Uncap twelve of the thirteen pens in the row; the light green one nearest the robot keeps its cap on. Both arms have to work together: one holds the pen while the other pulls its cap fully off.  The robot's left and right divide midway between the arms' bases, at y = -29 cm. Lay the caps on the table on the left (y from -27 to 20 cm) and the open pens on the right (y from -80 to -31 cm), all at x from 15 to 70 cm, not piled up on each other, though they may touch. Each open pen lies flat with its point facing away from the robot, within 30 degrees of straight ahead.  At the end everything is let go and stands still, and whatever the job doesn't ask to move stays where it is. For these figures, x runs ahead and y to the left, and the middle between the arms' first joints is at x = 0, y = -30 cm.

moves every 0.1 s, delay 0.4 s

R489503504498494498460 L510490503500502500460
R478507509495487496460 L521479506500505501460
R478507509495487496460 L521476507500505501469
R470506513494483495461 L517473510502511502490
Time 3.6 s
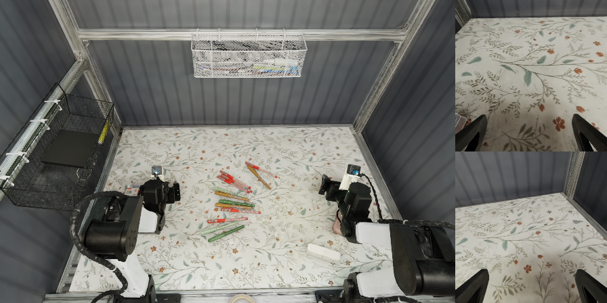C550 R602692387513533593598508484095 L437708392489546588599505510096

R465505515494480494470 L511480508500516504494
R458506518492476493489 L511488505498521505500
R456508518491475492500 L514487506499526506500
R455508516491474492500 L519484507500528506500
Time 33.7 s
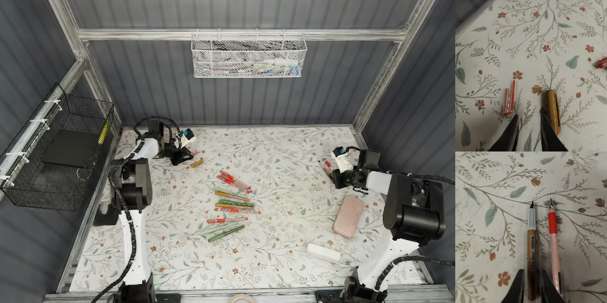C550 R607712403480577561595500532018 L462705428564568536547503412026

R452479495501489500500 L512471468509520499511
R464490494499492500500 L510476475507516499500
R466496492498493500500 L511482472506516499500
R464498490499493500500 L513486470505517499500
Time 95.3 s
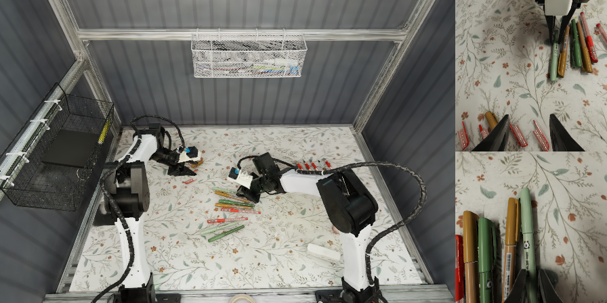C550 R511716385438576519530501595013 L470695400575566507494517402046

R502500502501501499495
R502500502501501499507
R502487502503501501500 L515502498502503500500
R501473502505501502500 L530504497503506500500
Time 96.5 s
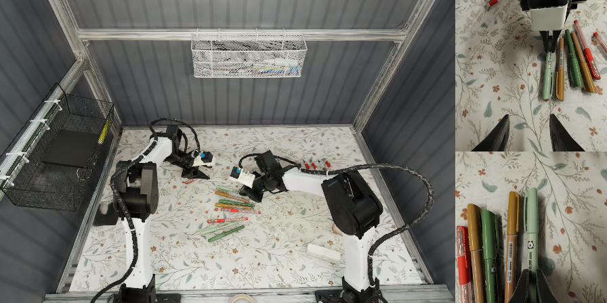C550 R516711387442579518530500595010 L486698397576565500483520404046

R500473496501493506500 L521504501
R494473497503494507500 L517504501
R492472500504496508500 L514504501
R492472502504497508500 L511502503
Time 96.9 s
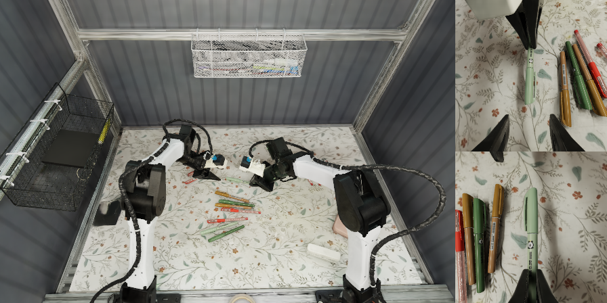C550 R525706391443581515528503596010 L497698396576565497476524406046

R492473502504497508500 L511500503
R493474502504497507500 L511499503
R494477502504498506500 L510499502
R496485502503499503500 L510499501
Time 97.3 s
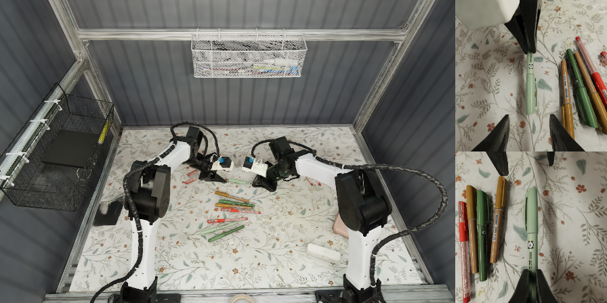C550 R525706389442581512526504596010 L501700395576565497476523406046

R498495501 L507498502
R500502501 L505497503
R501504500 L502496504
R501504500 L501496504
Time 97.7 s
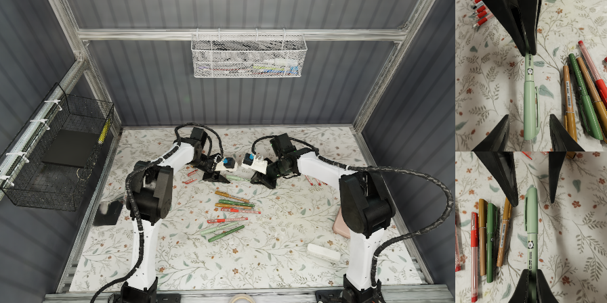C550 R523699389437576513523502597010 L504701394576565497477523405046

R501504500 L501496503
R501504500 L501496503
R501504500 L501497502
R501504500 L501497502
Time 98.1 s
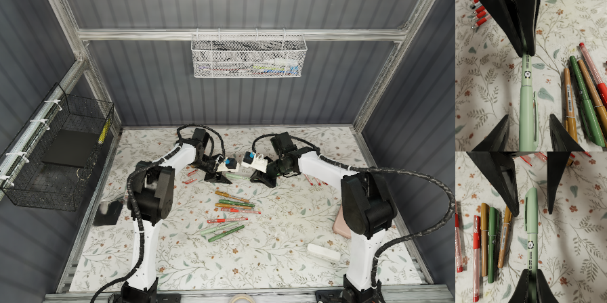C550 R523699390437576514523502597010 L505701394576565497477522405046

R501504500 L501497501
R502504501 L501496500
R502504500 L501496500
R501504500 L500497500
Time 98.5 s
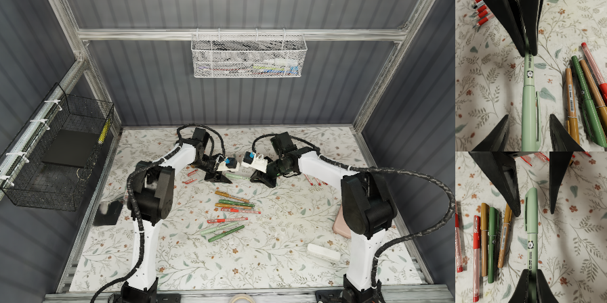C550 R523699390437576514523502597010 L505701395576565498478523405046

R501504500 L500497500
R501504500 L500497500
R501503500 L500497500
R500503499 L500497500
R500503499 L500497500
R500503500 L500497500
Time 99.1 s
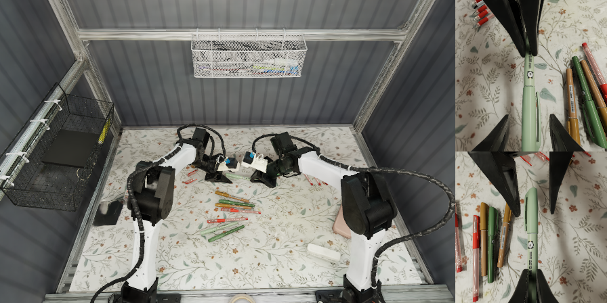C550 R523699390437576514523501597010 L505701395576565498478523405046

R501503500 L500497500
R500503499 L500497500
R500502499
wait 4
R500500500500500501490 L500501500500500501460
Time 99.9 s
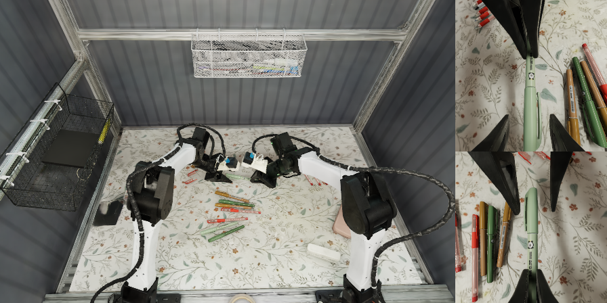C550 R523699390437577514523501597010 L505700395576565498478524405046

L500501500500500501460
L500501500500500500475
R499500498 L500500501501500500486
R499500498 L500500501501500500486
R499500498 L500500501501500500486
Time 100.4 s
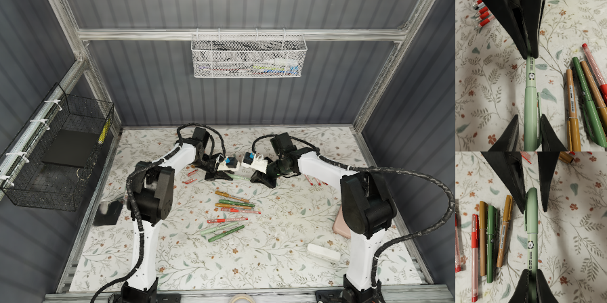C550 R524700390437577515524501597010 L505700395576565498478523405015

R507503497497501497491 L492500505501498502490
R515506495495503494491 L485501510502496505490
R522509493492504491491 L478502513502494507490
R530512491490506488491 L471503516502492509490
R536514490489508486491 L464503520503490511490
R544517488487509483491 L456504524503488514490
R552513486488509484491 L448500526504489513490
R560509484488509484491 L441496528504489513490
R571512490489516485491 L431500524501482511490
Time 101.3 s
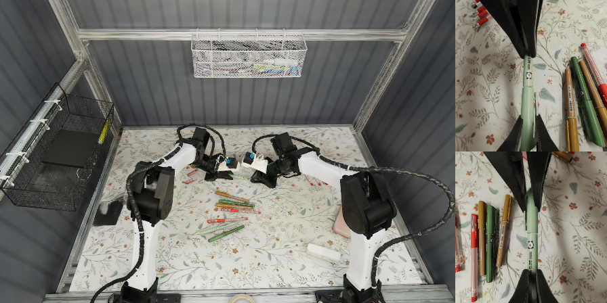C550 R524699390438577514524502597010 L505700394575566498478523405015

R564508498494521489491 L440499512498480504490
R547498509502523495491 L460502494495481499490
R539489519507525498491 L471504489493480496490
R537485527510527500491 L470505493493478494490
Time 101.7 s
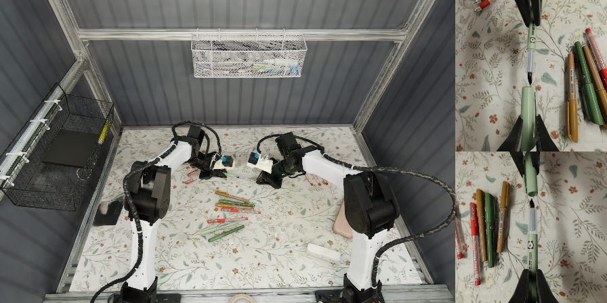C550 R537703388446583511533509594010 L491700401569572507486523404015

R539485532511528501491 L466505498493476493490
R540486533511529501491 L464504500494476493490
R540486532512529501491 L467504499494476492490
R539486532512530501491 L471507498494477492490
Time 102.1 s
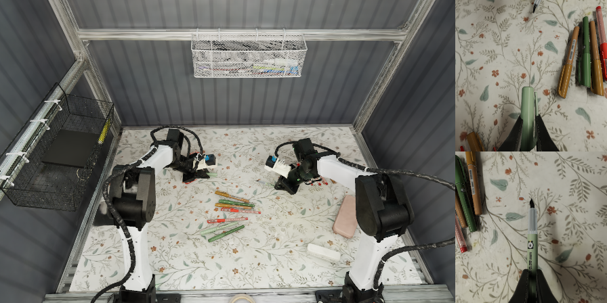C550 R550707388453586519552510585010 L480702396567573515505515401015

R540485533512530501491 L473511498494477491490
R540487534513530501491 L479517501495479491490
R540490533513530501491 L485522503495480492490
R534498529513529501491 L492520507498487494490
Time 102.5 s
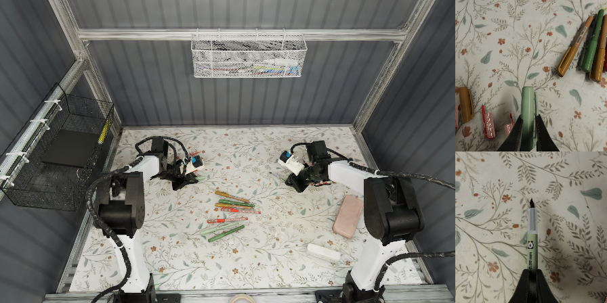C550 R562709394459584535573507568010 L468705393565572526530507405015

R529505526513528501491 L495516509500492496490
R520507523511521501491 L496510510502495497490
R515508520509514500491 L496511506500497498490
R511501518508509500491 L497512502498498498514
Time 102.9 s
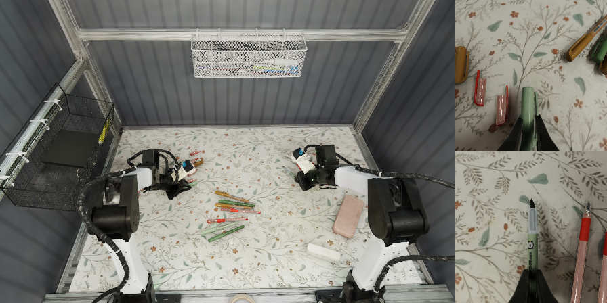C550 R572712399470582549588505547010 L463712390563570533548498412015

R509497514506507499491 L497512501498498498512
R509498509504506499514 L498497500498502499510
R509498507502505498510 L499483500499506499500
R508498506502505498507 L500480500499506499500
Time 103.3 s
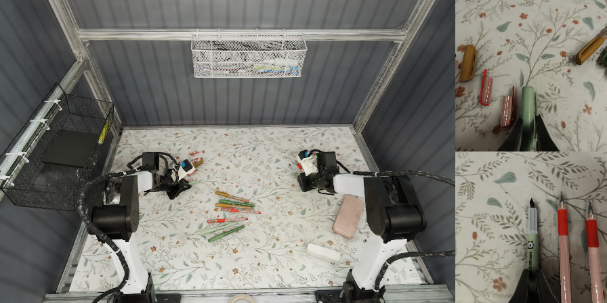C550 R575716403475578557593503535010 L463711392563568538550501414016

R503483504502501498500 L502478500502511499500
R497469502502497499500 L504481496503514499500
R493458500502494499500 L504481496504517500500
R479457495503489499500 L506482496504519500520
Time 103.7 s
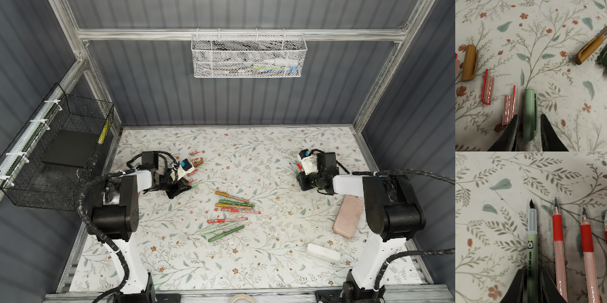C550 R576716403476577559594503534019 L462709393563569536549501413026

R465461491505483499500 L508485495504520500520
R457473486503480500500 L509490492502520499511
R451482483502478500500 L511495490501520499500
R452484483503478500500 L513495490501521499500
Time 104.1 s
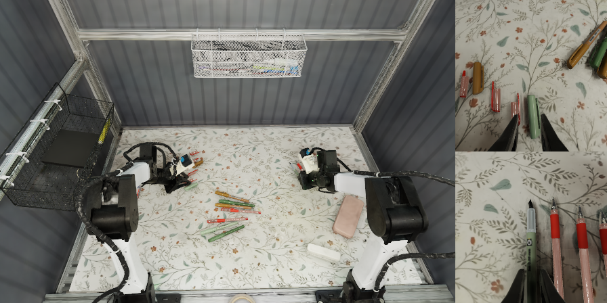C550 R576710403477578558594502534019 L463702394567568532537507407035

R454483484504479500500 L515494490501520499500
R453482484504478501500 L517494490501521499500
R452482483505478501500 L519495489501521499500
R453482484505478501500 L519496489501520499500
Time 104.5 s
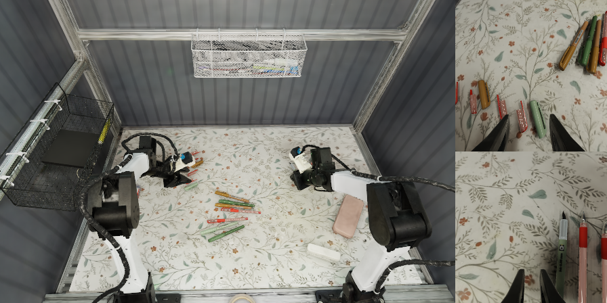C550 R563708398467579552586502551019 L464698395570567524520514403046

R452482484505478502500 L513499489499515498500
R452482485504478502500 L508501490497509497500
R453483486504479502500 L505503492496505497500
R452486485504478502500 L505503493496503497500
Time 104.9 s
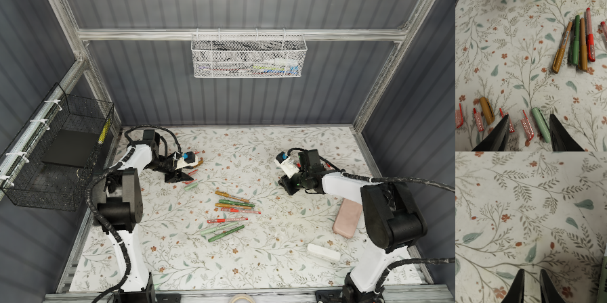C550 R550708393458579545575502566019 L468695395572568515501520402046

R451492482502478501500 L505503495496503497500
R453495481501478500500 L504503496496502497500
R457497482501479501500 L503502497496501497500
R463497485502482501500 L502501498
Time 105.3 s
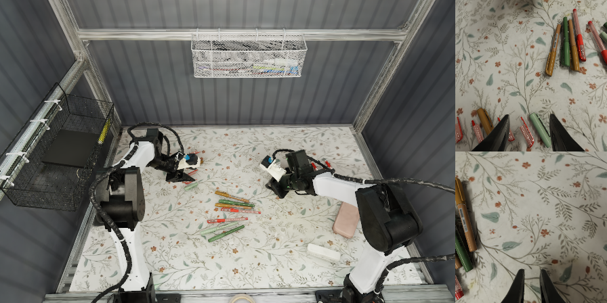C550 R536705388449577539561500579019 L469694393573568510495521402046

R469499487502484501500 L502499499
R472498489502486501500
R476496491502487502500
R482494494502490502500
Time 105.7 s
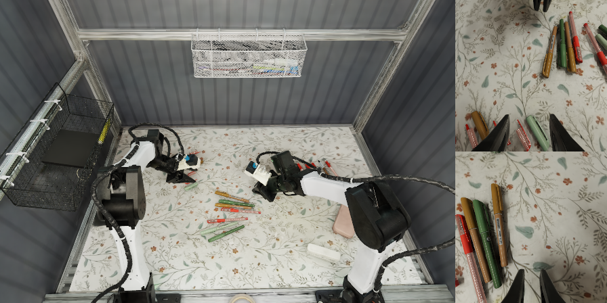C550 R524707383443577529545500589018 L470695392574566507494517402046

R486496495501492502500
R488498496501494502500
R488500496501494502500
R487500496502494502500
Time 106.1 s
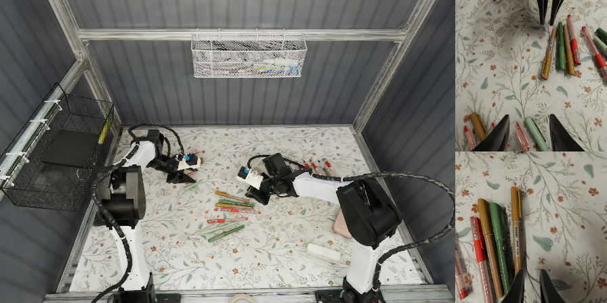C550 R519709381441577524537500593018 L470695392575566507494517402046

R487500497502494502500
R487500497502494502500
R489498497502495502500
R490495498502495503500
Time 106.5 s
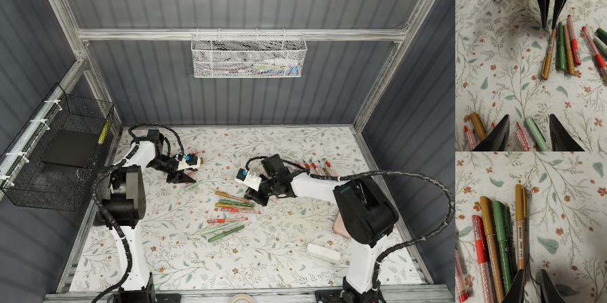C550 R518711380441578522535500594018 L470695392575566507494517402046

R490493498502495503500
R491493498502495503500
R491494498502496502500
R492494498502496502500
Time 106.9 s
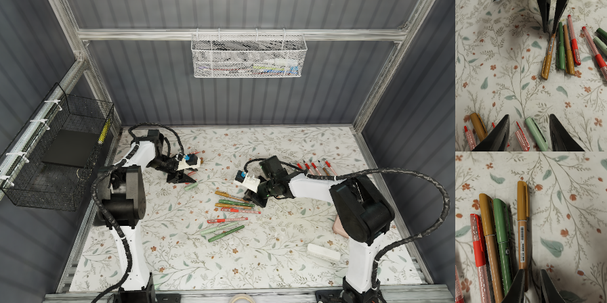C550 R517713380441578521534500594018 L470695392575566507494517402046

R492495498502497502500
R494495499501497502500
R496496501
R498496502
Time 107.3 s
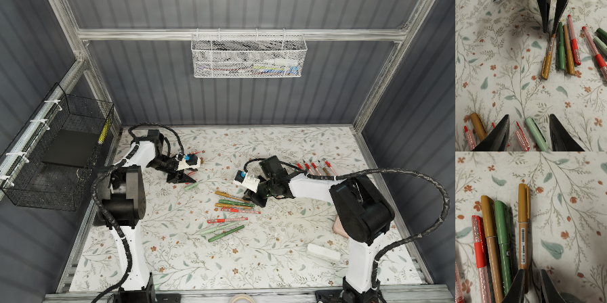C550 R516712380440577521533500595018 L470695392575566507494517402046

R500498502
hold
R502501500
R502501500
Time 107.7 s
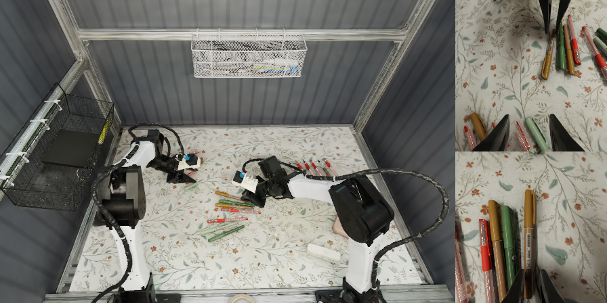C550 R514711379438576520530499595018 L470695392575566507494517402046

R502501500
R501501500
R502501499
R501501499
R501504500499501499510
R501506500499501499510
R501509500498501498506
R501509500
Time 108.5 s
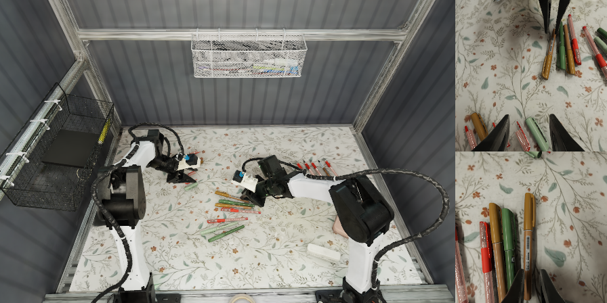C550 R514711379438576520530499596018 L470695392575566507494518402046

R501508501
R501506501499501499500
R500506501499501499495
R500507501499501499495
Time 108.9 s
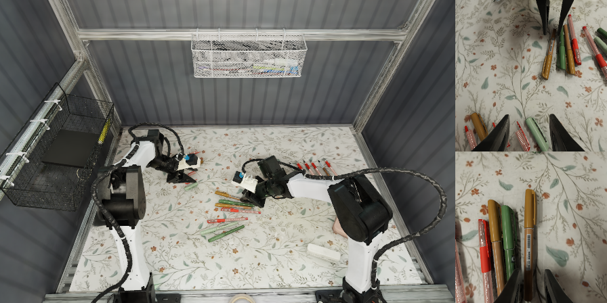C550 R515713379439577518530501596028 L470695392575566507494517402046

R500507502499501499495
R500506502
R500504502500501499494
R501504501500501499494
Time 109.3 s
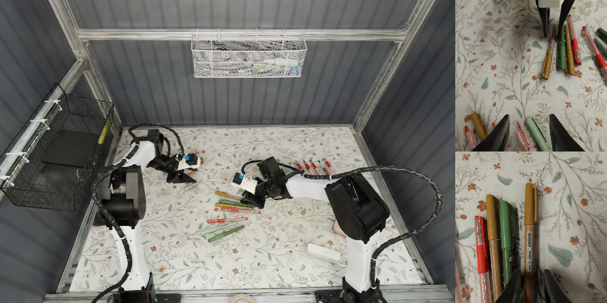C550 R515715379439578517530502595024 L470695392575566507494517402046

R501504500500501499494
R501504500500501499494
R501504500500501499494
R501504500500501499495
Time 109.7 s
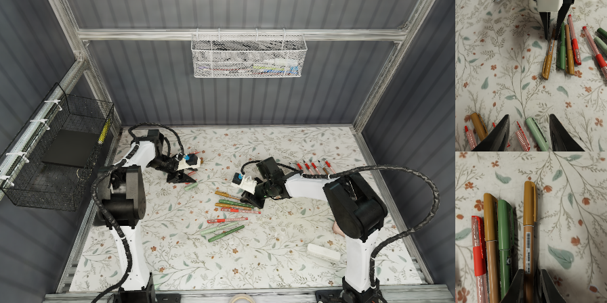C550 R514716379439578517530502595017 L470695392575566507494517402046

R502504500499501499495
R502504500500501499495
R502504499500501499495
R502489499502501500507 L514502498502503500500
